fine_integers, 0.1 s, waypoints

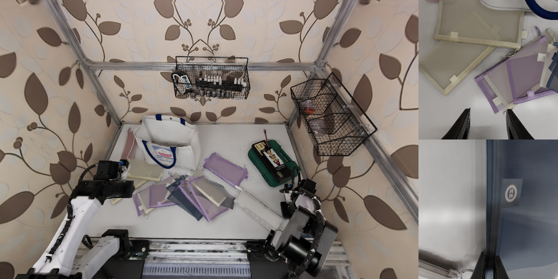R 150 -421 14, 7 -12 -99, -3 -99 12, 7. L 208 303 152, 41 0 -91, -2 -100 -1, 40. Camera -122 -57 896, 63 1 -78, 1 -100 -1
15045,-42101,1435,30159,-315,1129,747,20849,30318,15153,-30667,314,-6634,4029

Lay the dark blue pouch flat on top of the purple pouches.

15576,-42151,1289,30168,-353,1401,292,20895,30307,15178,-30634,149,-6672,4036
